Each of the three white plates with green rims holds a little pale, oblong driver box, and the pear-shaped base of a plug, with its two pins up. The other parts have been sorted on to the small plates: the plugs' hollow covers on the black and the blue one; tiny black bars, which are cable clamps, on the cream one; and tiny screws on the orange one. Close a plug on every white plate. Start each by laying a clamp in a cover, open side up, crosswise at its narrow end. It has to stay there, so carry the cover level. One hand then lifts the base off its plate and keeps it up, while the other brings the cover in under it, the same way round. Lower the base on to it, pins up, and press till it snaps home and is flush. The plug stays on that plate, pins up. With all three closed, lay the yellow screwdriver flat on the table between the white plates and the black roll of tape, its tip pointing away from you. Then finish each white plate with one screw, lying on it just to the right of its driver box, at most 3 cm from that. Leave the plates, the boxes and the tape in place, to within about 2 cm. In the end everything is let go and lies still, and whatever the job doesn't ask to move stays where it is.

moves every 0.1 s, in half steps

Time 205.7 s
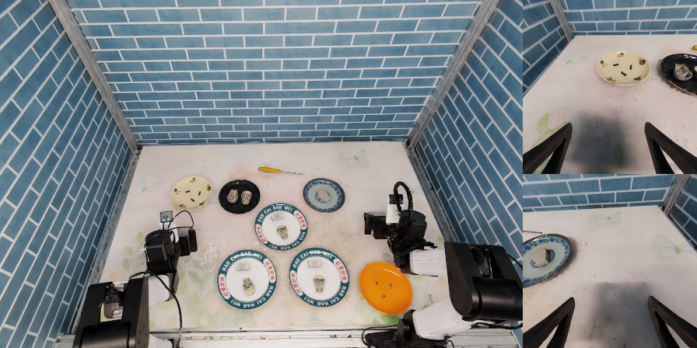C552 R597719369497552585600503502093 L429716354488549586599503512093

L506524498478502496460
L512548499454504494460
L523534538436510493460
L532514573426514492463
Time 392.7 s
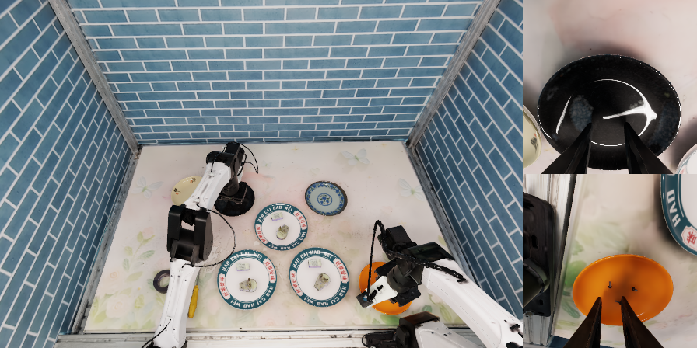C552 R587720305501600499457501591024 L473727387501599511598501478041

hold
hold
hold
hold
R500500502500500500493 L500506502
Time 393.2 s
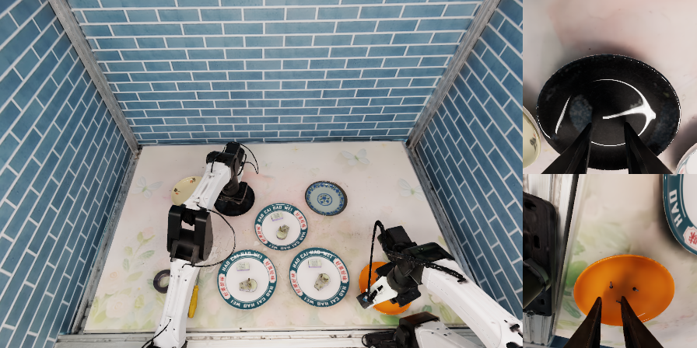C552 R587720305501600498457502590024 L473727387502599511598501478041

R500498502500500500493 L502510504502500498500
L500514502
L498516498
L498510498
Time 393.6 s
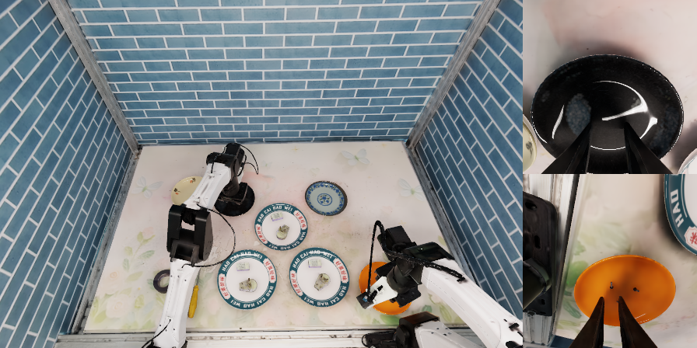C552 R587720305502600498457503590017 L473728387502599511598500478041

L498508498
L498508498
L498506498
L498508498
L498506498
L498506498
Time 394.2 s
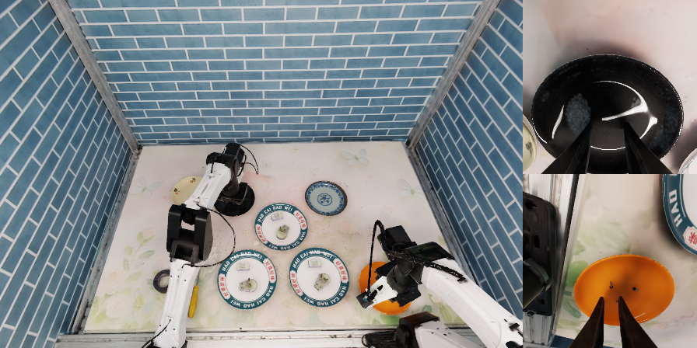C552 R587720305501600498457502590017 L473728387502599511598500478041

L498506498
L498506498
L498508498
L498508496498500502500
L500508496
L506508496
L510508497496500502500
L514508501
L516508503
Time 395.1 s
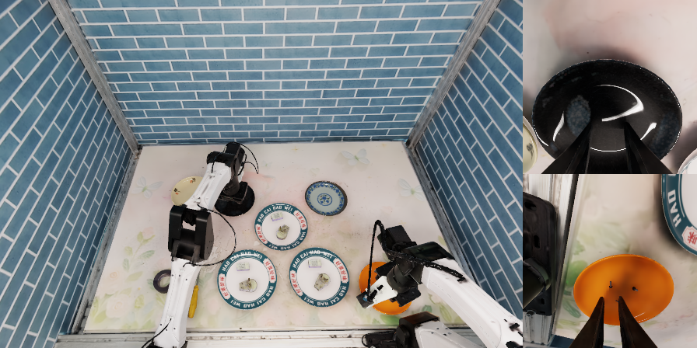C552 R587720305501600498457502590017 L473728388502599511598500478041

L520508502
L522508500
L522508502498498502500
L516508499
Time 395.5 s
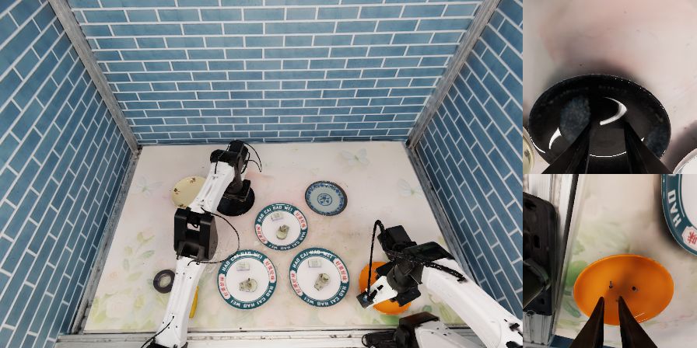C552 R587720305501600498457502590017 L476728391503599512597500477041

L510508497
L506508494
L503508490
L503508490
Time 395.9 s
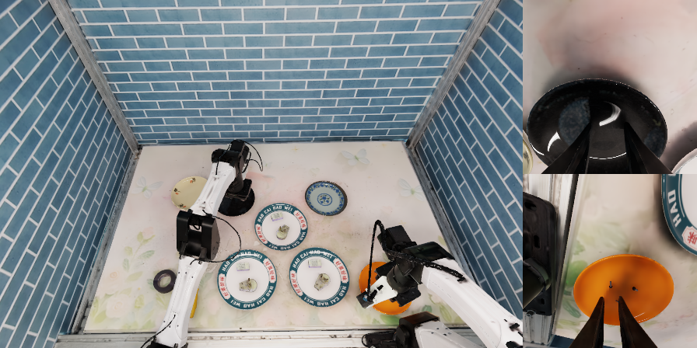C552 R587720305501600498457502590017 L477728391503599512597500477041

L505508492
L505508492
L503508492
L505508492
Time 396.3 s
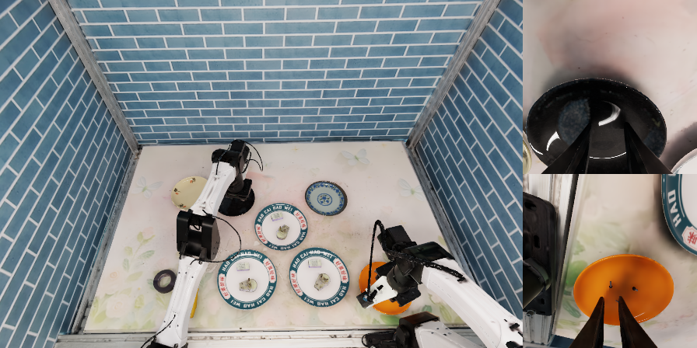C552 R587720305501600498457502590017 L477728391503599512598500479041

L504508494
L503508492
L502504494
L503502492
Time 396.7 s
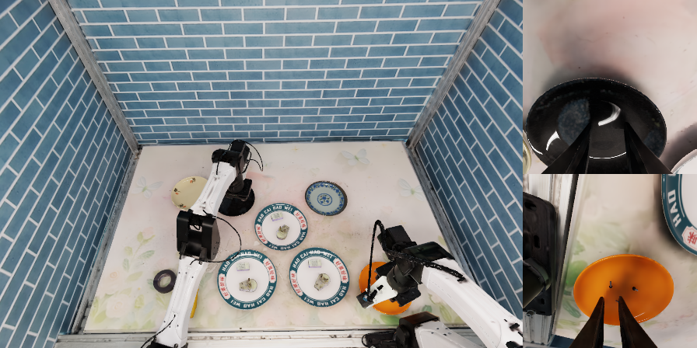C552 R587720305501600498457502590017 L477728391503599512598500479041

L509492509506502498500
L514484525514502495500
L521480536523502492500
L527476544533502489500
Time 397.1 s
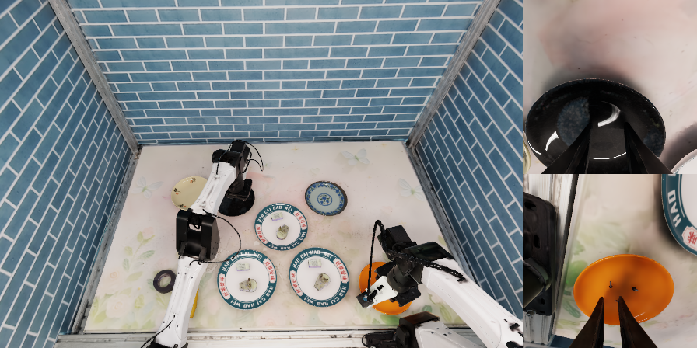C552 R587720305501600498457502590017 L477728391503599514598500479041

L527478536533502489500
L530480530531502488500
L532484523523502490500
L529486514515502493500
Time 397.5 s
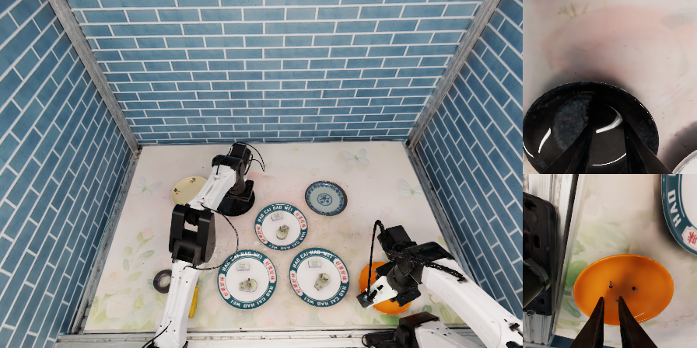C552 R587720305501600498457502590017 L479728392505597522598499479041

L529488512508502495500
L527488508
L527488510
L527490514
